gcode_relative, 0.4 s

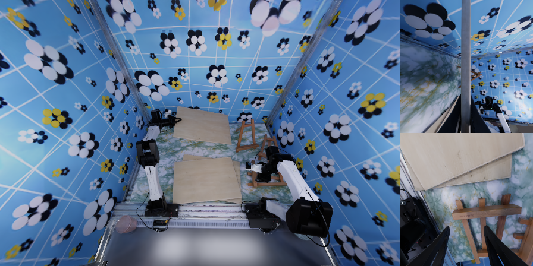R 180 -291 120, 4 20 -98, 96 -29 -2, 60. L 575 233 228, 42 -89 -18, -13 -26 96, 9. Camera -114 48 905, 64 3 -77, 1 -100 -3

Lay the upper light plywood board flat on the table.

T1 G91 G1 X0.0 Y0.0 Z0.0 A0.0 B0.0 C0.0 S59.8
T2 G91 G1 X13.3 Y-15.9 Z-37.7 A0.8 B1.4 C-1.3 S0.0
